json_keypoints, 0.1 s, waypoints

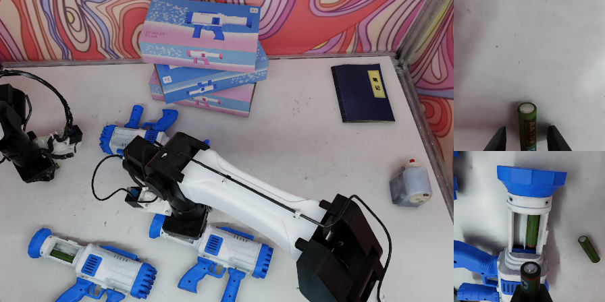R 250 31 97, -3 -4 -100, 96 -28 -1, 13. L 413 384 15, 8 2 -100, -81 -58 -8, 37. Camera 20 -17 795, 49 -3 -87, -3 -100 2
{"right": {"points": [252.7, 35.2, 217.1, 233.9, 35.1, 97.5, 265.5, 26.0, 97.0]}, "left": {"points": [403.2, 380.6, 134.4, 389.6, 367.2, 12.6, 435.8, 400.0, 17.0]}}

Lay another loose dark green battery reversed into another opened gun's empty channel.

{"right": {"points": [249.3, 51.6, 220.4, 239.3, 53.5, 100.4, 258.1, 46.9, 100.4]}, "left": {"points": [403.9, 379.3, 133.9, 389.9, 366.6, 12.1, 436.3, 398.9, 16.5]}}
